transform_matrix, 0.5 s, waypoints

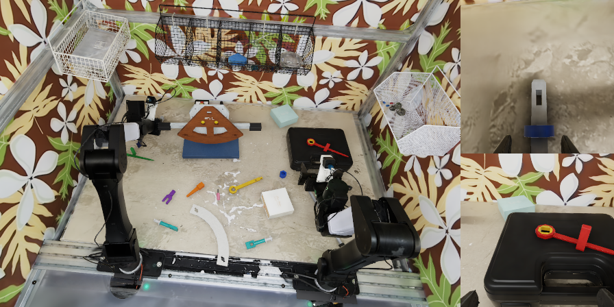R 354 -288 100, 98 6 -20, 6 -100 2, 95. L 550 354 37, 73 -7 -68, -12 -99 -2, 42. Camera -158 2 876, 57 2 -82, 8 -100 3
right matrix: 0.196 0.061 0.979 0.354 0.036 -0.998 0.055 -0.288 0.980 0.024 -0.198 0.100; gripper: 0.095
left matrix: 0.675 -0.117 0.729 0.550 -0.093 -0.993 -0.074 0.354 0.732 -0.018 -0.681 0.037; gripper: 0.042

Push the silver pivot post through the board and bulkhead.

right matrix: 0.196 0.061 0.979 0.354 0.035 -0.998 0.055 -0.288 0.980 0.024 -0.197 0.101
left matrix: 0.694 -0.102 0.712 0.557 -0.080 -0.995 -0.064 0.352 0.715 -0.012 -0.699 0.019
